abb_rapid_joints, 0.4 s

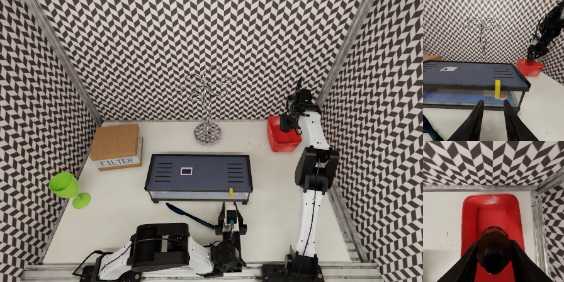R joints -9 139 133 -51 -4 -9, 595 -387 130, 54 -2 -84, 1 -100 2, 49. L joints -86 131 61 86 -86 13, 196 -97 140, 100 0 0, 0 -100 4, 30. Camera -119 -37 889, 63 0 -78, 0 -100 -1
T_ROB_R: MoveAbsJ [-8.9,138.7,132.6,-50.7,-4.3,-8.6], vmax, fine, tool0;
T_ROB_R: g_MoveTo 48.7;
T_ROB_L: MoveAbsJ [-86.3,130.9,60.8,85.6,-86.1,13.4], vmax, fine, tool0;
T_ROB_L: g_MoveTo 29.8;

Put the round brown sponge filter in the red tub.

T_ROB_R: MoveAbsJ [-8.5,141.4,132.1,-49.2,-5.6,-9.1], vmax, fine, tool0;
T_ROB_R: g_MoveTo 44.6;
T_ROB_L: g_MoveTo 30.1;
